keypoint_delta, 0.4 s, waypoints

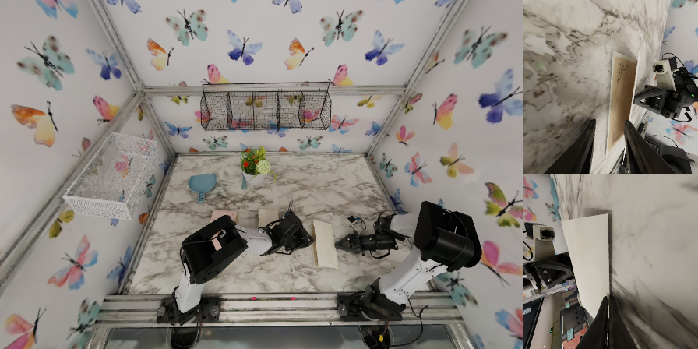R 317 785 265, -83 55 10, 54 84 -6, 0. L 185 770 276, 75 64 15, 65 -76 0, 35. Camera 796, 0 77 63, 100 0 0

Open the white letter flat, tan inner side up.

R502495500504507496505506496 L492487502507490499503498503
